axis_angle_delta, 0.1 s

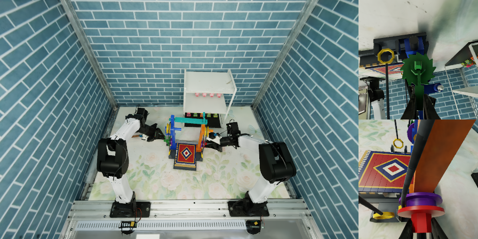R 338 -119 84, 15 85 -51, 99 -11 12, 23. L 359 147 131, 3 -71 -70, 99 -9 14, 11. Camera -122 58 892, 63 -1 -78, -1 -100 0

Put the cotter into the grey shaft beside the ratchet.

right position: 0.1 0.2 0.3; rotation: 0.65 -0.65 0.40 1.2; gripper: 0.0
left position: -0.1 0.0 -0.5; rotation: -0.11 -0.65 -0.75 0.5; gripper: 0.0
